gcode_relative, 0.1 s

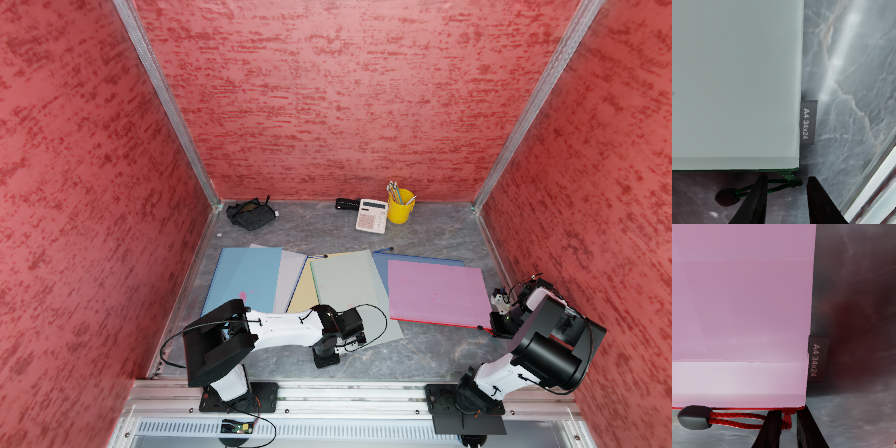R 173 -457 23, -1 1 -100, -10 -99 -1, 8. L 109 76 22, 1 0 -100, -97 -24 -1, 26. Camera -120 52 904, 64 0 -77, 1 -100 1

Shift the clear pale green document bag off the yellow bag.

T1 G91 G1 X0.0 Y0.0 Z0.0 A0.0 B0.0 C0.0 S0.0
T2 G91 G1 X0.4 Y-1.8 Z-0.4 A0.0 B0.0 C0.0 S25.7
